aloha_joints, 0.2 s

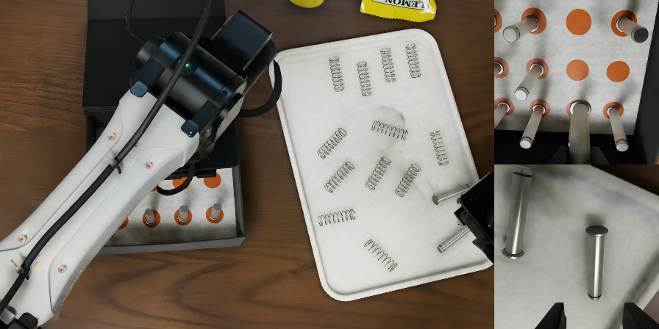R joints -25 102 69 -57 -1 28, 279 -383 68, -1 0 -100, -81 -59 0, 29. L joints -37 126 122 -86 0 -42, 343 -5 147, 1 1 -100, 9 -100 -1, 10. Camera 158 1 872, 24 -10 -96, 0 -99 11
[-0.653, 2.196, 2.126, -1.499, -0.004, -0.726, 0.11, -0.438, 1.774, 1.197, -1.001, -0.011, 0.495, 0.33]

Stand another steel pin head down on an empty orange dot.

[-0.653, 2.196, 2.126, -1.499, -0.004, -0.726, 0.00, -0.438, 1.784, 1.196, -1.001, -0.010, 0.502, 0.33]
